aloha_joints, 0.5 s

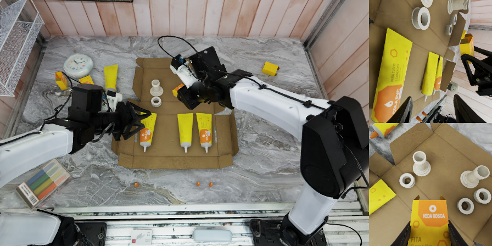R joints 33 110 79 -21 -6 -8, 408 -17 102, 45 42 -79, 68 -73 0, 42. L joints -15 87 38 4 39 -63, 317 110 93, 36 -75 -55, 32 -45 83, 54. Camera -5 8 702, 45 -3 -89, -2 -100 3
[-0.264, 1.521, 0.666, 0.068, 0.684, -1.096, 0.58, 0.580, 1.920, 1.384, -0.371, -0.103, -0.141, 0.45]

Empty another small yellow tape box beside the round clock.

[-0.187, 1.845, 0.724, 0.792, 1.044, -1.282, 0.59, 0.480, 1.977, 1.463, -0.364, -0.534, -0.564, 0.44]
